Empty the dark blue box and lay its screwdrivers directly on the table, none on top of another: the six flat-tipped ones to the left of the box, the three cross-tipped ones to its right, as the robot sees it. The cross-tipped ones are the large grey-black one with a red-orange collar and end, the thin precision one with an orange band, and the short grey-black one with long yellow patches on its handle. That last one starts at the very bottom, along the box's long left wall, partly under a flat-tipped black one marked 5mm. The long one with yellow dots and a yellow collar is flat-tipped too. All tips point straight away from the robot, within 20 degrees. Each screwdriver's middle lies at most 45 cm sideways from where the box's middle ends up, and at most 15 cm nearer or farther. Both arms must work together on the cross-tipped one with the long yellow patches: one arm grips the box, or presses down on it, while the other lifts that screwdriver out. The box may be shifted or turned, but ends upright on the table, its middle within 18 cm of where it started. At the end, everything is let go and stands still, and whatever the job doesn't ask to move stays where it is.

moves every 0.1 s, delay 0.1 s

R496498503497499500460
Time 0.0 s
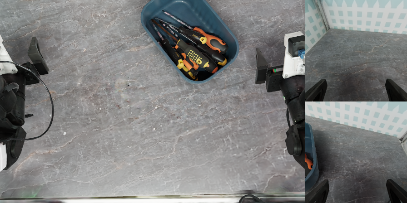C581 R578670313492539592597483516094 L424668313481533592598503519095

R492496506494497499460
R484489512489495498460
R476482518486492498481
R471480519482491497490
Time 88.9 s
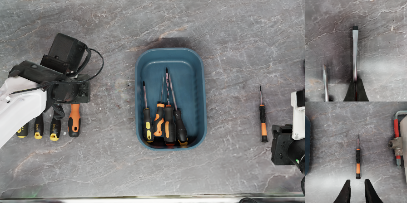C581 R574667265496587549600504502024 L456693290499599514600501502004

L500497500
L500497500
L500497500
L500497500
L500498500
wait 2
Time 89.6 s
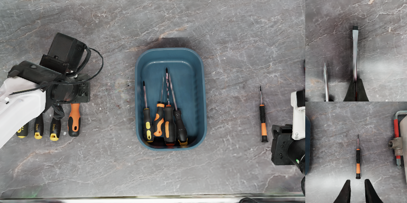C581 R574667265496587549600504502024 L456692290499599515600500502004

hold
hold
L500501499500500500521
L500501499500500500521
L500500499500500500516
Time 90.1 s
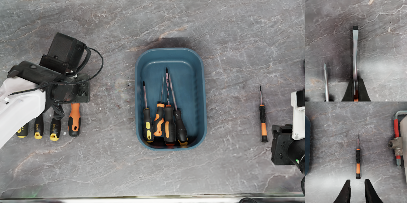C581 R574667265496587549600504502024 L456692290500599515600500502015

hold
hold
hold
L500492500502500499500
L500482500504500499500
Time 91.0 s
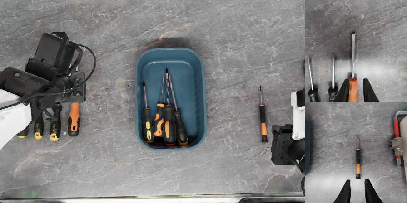C581 R574667265496587549600504502024 L456676291505596528600494502020

L535465494504497496494
L542483494500496498500
L541496494497493499500
L526503497496493501500
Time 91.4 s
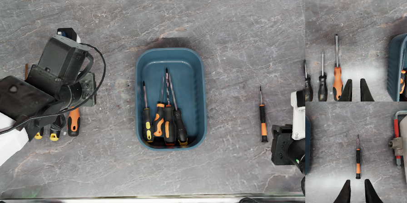C581 R574667265496587549600504502024 L470667288511594532599488499015

L526504499496492501500
L530502499496492500500
L539501499497492500500
L532502499498494500500
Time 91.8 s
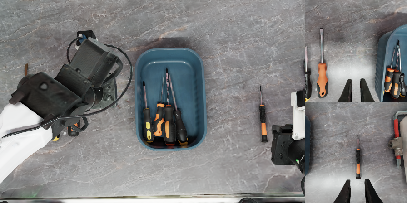C581 R574667265496587549600504502024 L478667287511595529599487503015

L530503498497493500500
L531503498497492501500
L539503499497492500500
L531504498497494501500
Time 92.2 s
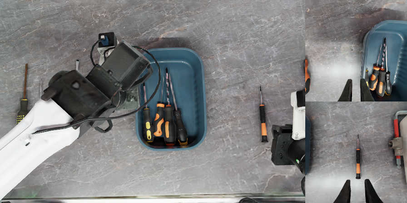C581 R574667265496587549600504502024 L490667285513595527599485507015

L530505497497494501500
L531505497496493501500
L540504497496493501500
L531505496497495501500
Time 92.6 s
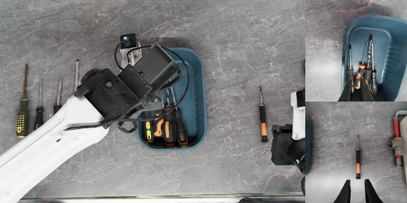C581 R574667265496587549600504502024 L501667285514596525598483511015

L527508495496495502500
L522510495496494503500
L525510497496495502500
L523511496496496502500
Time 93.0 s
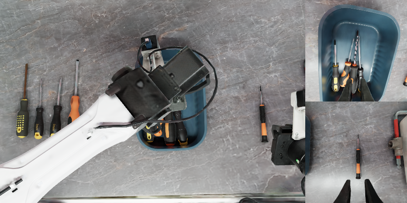C581 R574667265496587549600504502024 L511667284514596523597482514015

L518511495497496503500
L513509496497497502500
L508512497497497503500
L505514498497498504500
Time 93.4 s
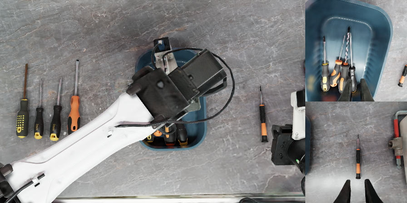C581 R574667265496587549600504502024 L517668283514597522597482516015

L505516498497498504500
L505518498497499505500
L505518497497499505500
L505516498497499504500
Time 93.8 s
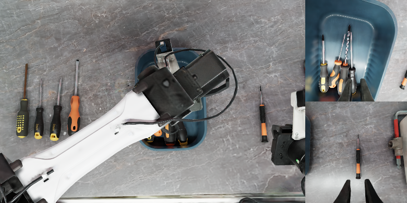C581 R574667265496587549600504502024 L518670282512597520597485517015

L503513498498499503500
L502510499498499503500
L502508499499499503500
L502508499
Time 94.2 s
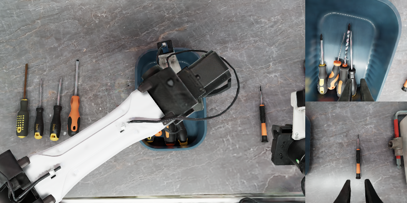C581 R574667265496587549600504502024 L518672282511598519597486518015

L502508499
L502508499
L502508499
L500505499
hold
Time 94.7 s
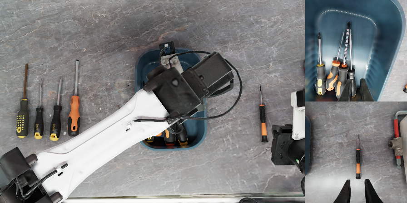C581 R574667265496587549600504502024 L519674282509598518598488518015

hold
L499498502
hold
hold
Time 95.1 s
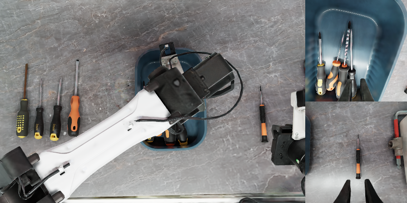C581 R574667265496587549600504502024 L519674282508598518598489519015

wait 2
L500508500498500501500
L500517500497500503500
L501528500495500505500
L500534500495500506500
